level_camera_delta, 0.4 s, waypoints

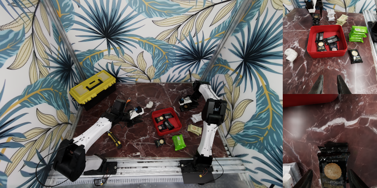R 399 837 540, -20 98 -8, -20 4 98, 59. L 8 720 360, 83 53 15, 19 -1 -98, 22. Camera 895, 2 78 62, 100 -2 0

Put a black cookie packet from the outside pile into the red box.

R505493503515498500501 L500500500500500500501
